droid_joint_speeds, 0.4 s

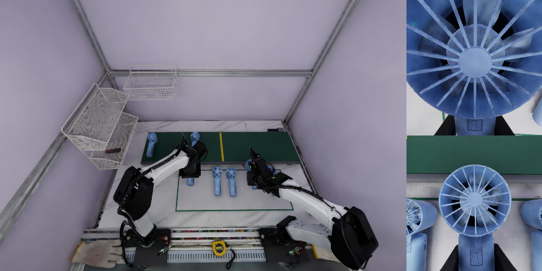R joints 28 67 37 -30 17 24, 264 -206 90, 55 -1 -83, 2 -100 3, 34. L joints -37 98 74 -62 -5 -40, 267 118 95, 11 2 -99, 3 -100 -1, 34. Camera -118 64 894, 63 -1 -78, -1 -100 1

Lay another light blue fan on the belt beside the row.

[0.21, 0.53, 0.48, -0.10, 0.16, 0.25, 0.77, 0.34, 0.06, 0.15, -0.05, 0.04, 0.34, 0.77]
